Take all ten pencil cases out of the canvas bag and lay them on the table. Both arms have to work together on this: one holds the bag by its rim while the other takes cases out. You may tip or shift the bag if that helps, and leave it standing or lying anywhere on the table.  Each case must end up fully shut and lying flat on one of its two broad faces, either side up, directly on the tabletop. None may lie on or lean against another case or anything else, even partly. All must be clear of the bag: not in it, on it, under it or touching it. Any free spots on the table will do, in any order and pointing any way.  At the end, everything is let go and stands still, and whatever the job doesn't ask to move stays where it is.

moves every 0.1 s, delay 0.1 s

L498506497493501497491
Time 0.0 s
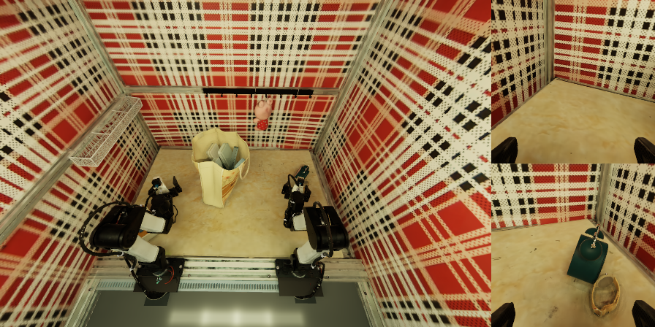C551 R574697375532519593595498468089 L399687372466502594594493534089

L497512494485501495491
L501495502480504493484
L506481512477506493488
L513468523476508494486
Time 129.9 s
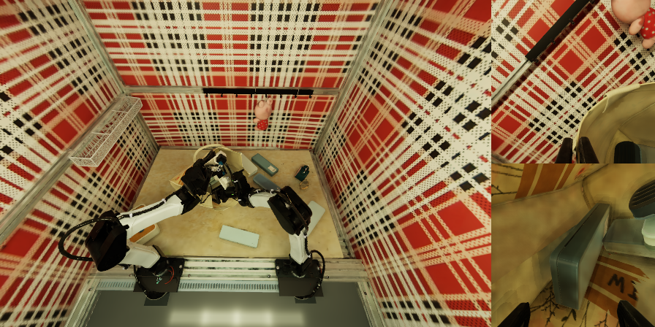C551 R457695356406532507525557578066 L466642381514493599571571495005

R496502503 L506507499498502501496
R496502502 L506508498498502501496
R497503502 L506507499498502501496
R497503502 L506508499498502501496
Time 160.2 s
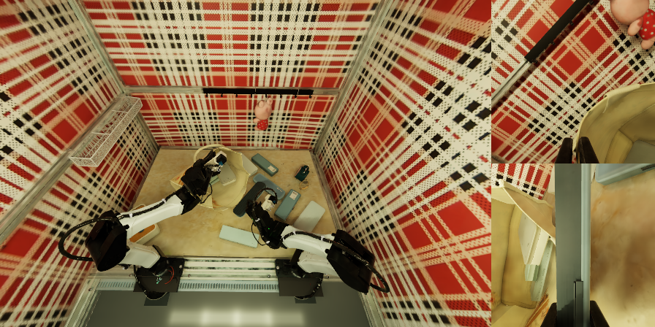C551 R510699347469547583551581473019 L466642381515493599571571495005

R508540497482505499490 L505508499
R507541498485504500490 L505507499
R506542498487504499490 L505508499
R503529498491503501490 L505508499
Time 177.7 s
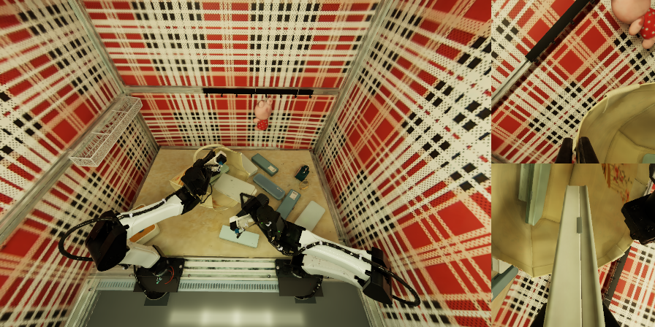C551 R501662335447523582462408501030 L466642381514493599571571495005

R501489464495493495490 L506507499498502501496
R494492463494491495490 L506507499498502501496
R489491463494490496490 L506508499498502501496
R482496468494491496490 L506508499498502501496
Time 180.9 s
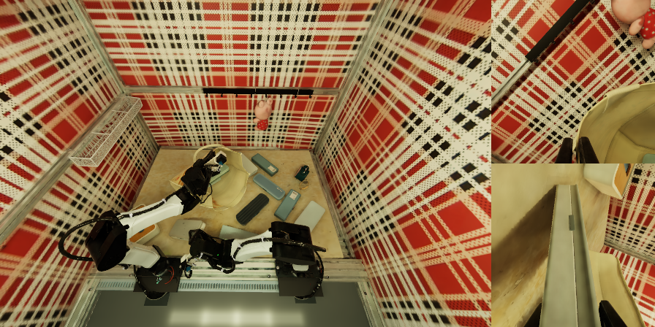C551 R446700309433549556449415514038 L466642381514493599571571495005

R497503502 L506507499498502501496
R498501501 L506508499498502501496
R502512498500500499514 L506508499498502501496
R507524497500500499514 L506507499498502501496
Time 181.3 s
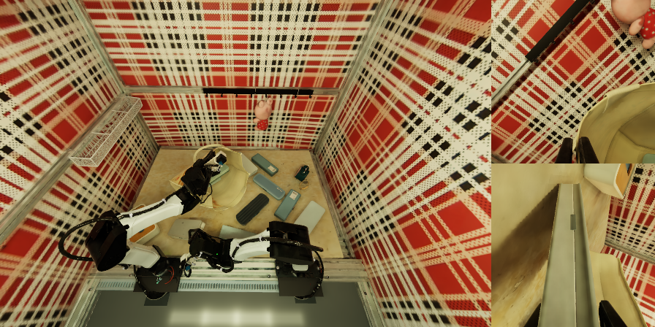C551 R445701310433549556450415514040 L466642381514493599571571495005

R511537496500500499524 L506507499498502501496
R516545495500500498516 L506508499498502501496
R526535493499500498513 L506508499498502501496
R533519491499500500505 L506507499498502501496
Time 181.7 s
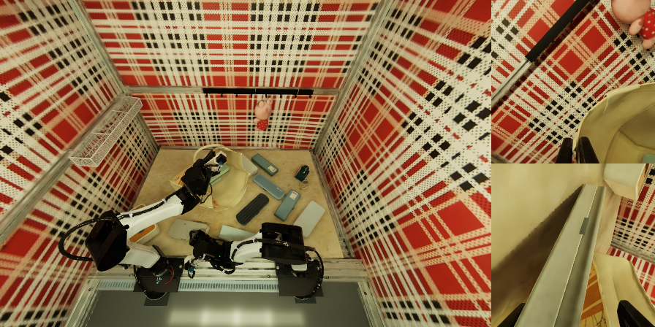C551 R448711310434550556448416514067 L466642381514493599571571495005

R534486504495498503500 L506507499498502501496
R530456517491497506500 L506507499498502501496
R527435530487496509500 L506507499498502501496
R533438537486496506500 L506507499498502501496
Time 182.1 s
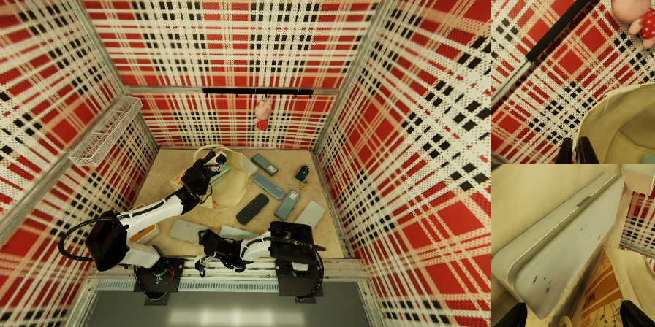C551 R457707313432551553451415518071 L466642381514493599571571495005

R541462532485492499500 L506508499498502501496
R543479526484489494500 L506507499498502501496
R538489519484489493500 L506507499498502501496
R533491513486489495500 L506508499498502501496
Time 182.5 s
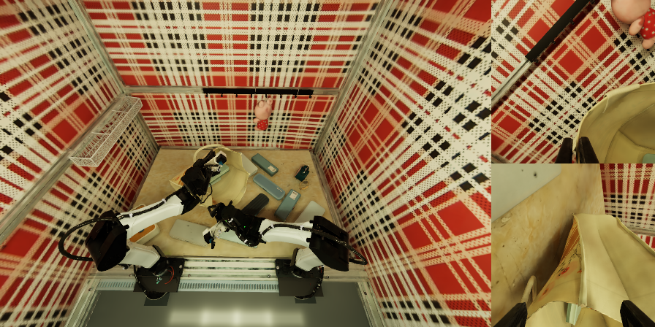C551 R468688331428549549460413530071 L466642381514493599571571495005

R528492508487489496500 L506507499498502501496
R521498500489489496500 L506508499498502501496
R521496503489491498500 L506508499498502501496
R523494507489492499500 L506508499498502501496
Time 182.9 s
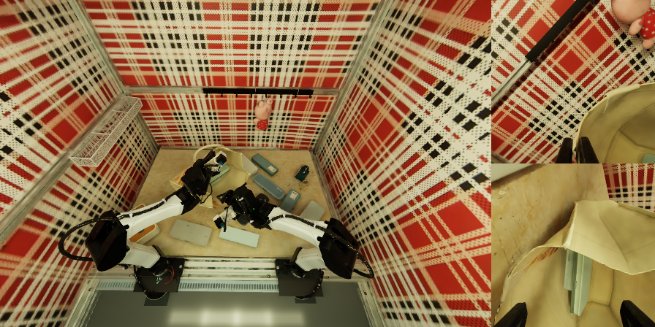C551 R476683339427554541459417538071 L466642381514493599571571495005

R527491513489493500500 L506508499498502501496
R522492508491493500500 L506507499498502501496
R520495505490492501496 L506507499498502501496
R522500505488492501500 L506507499498502501496
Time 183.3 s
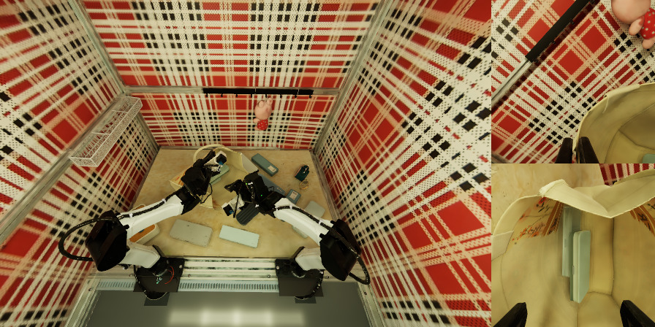C551 R484678349425554538462418543070 L466642381514493599571571495005

R524501509487493501500 L506508499498502501496
R521502507488494500500 L506508499498502501496
R517503500489493501500 L506508499498502501496
R514503496490493501500 L506507499498502501496
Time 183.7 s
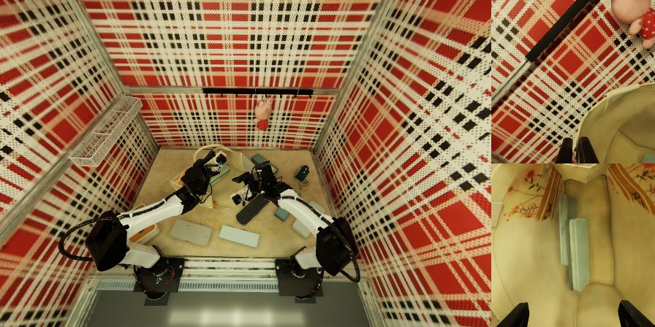C551 R492675357423554534465420549068 L466642381514493599571571495005

R514504495490493501500 L506507499498502501496
R513504496491494501500 L506507499498502501496
R510504494491495501500 L506507499498502501496
R507505491492495501500 L506508499498502501496
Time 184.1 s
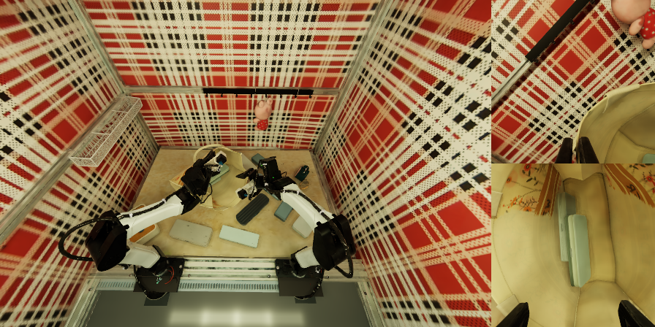C551 R497674360421554530466421552068 L466642381514493599571571495005

R506505491492495501500 L506508499498502501496
R506504492493495500500 L506508499498502501496
R506504493493496500500 L506508499498502501496
R506504493493496500500 L506507499498502501496
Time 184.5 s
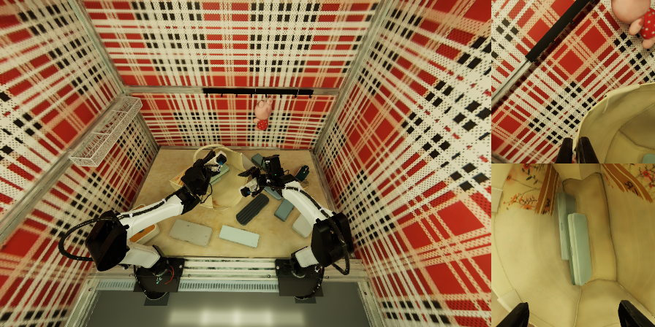C551 R499673362420553528467422553068 L466642381514493599571571495005

R504505490493496500500 L506507499498502501496
R502506489493496500500 L506507499498502501496
R501507487494496500500 L506508499498502501496
R500507487494497500500 L506507499498502501496
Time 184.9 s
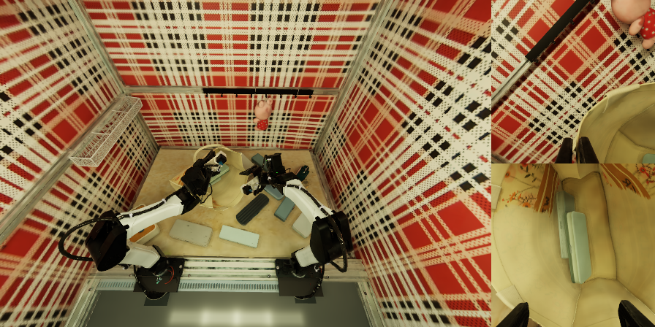C551 R500673363420553527467423554068 L466642381514493599571571495005

R500506488494497499500 L506507499498502501496
R501506488495497499500 L506508499498502501496
R501506489495497499500 L506508499498502501496
R500504492497498500500 L506507499498502501496
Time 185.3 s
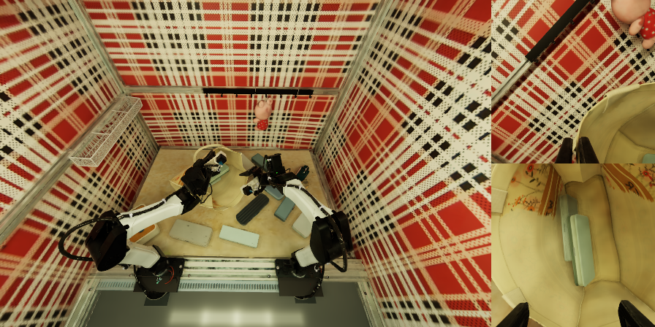C551 R500674361419554524466424556068 L466642381514493599571571495005

R500502495 L506507499498502501496
R500501498 L506508499498502501496
R500501499 L506508499498502501496
L506507499498502501496
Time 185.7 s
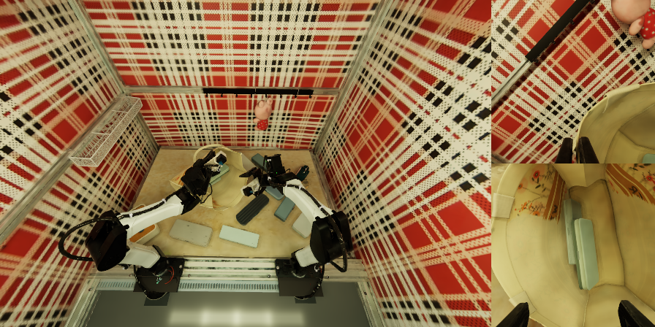C551 R500674360419554522466425557068 L466642381514493599571571495005

L506507499498502501496
L506507499498502501496
R490508508501501497493 L506508499498502501496
R480515517502502494493 L506507499498502501496
R473522527504504491500 L506507499498502501496
R477515526505504493500 L506508499498502501496
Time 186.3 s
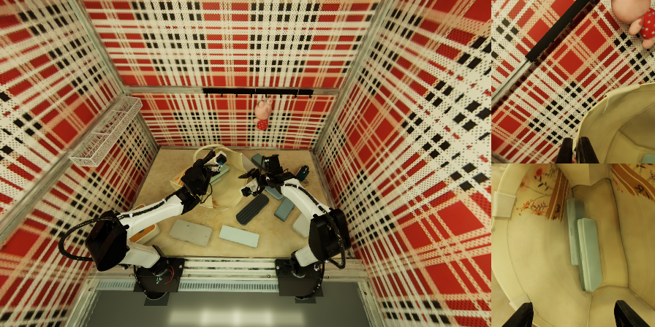C551 R497678361420557521463427557061 L466642381514493599571571495005

R477511529507507493494 L506507499498502501496
R476509532508508494494 L506507499498502501496
R468512536509508493500 L506507499498502501496
R475511530507507495500 L506508499498502501496
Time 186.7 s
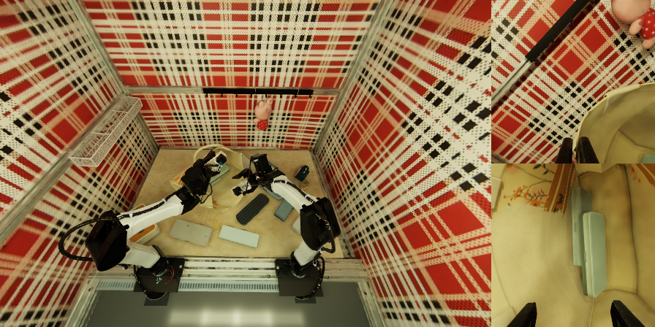C551 R490684367425562524458428556056 L466642381514493599571571495005

R477513530507508495493 L506507499498502501496
R475512531507509495493 L506507499498502501496
R468514534508509495500 L506507499498502501496
R474511528507507496500 L506507499498502501496
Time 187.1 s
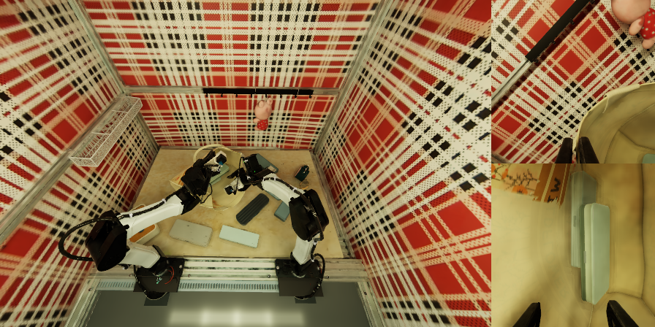C551 R482690373431566528455429554050 L466642381514493599571571495005

R475513527508508496500 L506508499498502501496
R474513529508510496500 L506508499498502501496
R468514531509510497500 L506507499498502501496
R473512526508509498500 L506507499498502501496
